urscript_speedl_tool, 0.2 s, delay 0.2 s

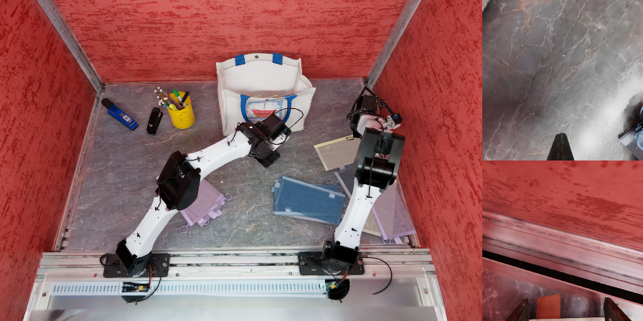R 503 962 592, 61 77 16, 28 -2 -96, 61. L 87 932 501, 26 94 22, 64 0 -77, 0. Camera 982, -1 88 47, 100 1 0

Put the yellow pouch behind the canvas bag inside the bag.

speedl(in_tool([-0.015, -0.007, 0.010, 0.05, 0.01, -0.05]), a=5) # right
rq_move(91) # right
speedl(in_tool([0.000, 0.000, 0.000, 0.00, 0.00, 0.00]), a=5) # left
rq_move(255) # left
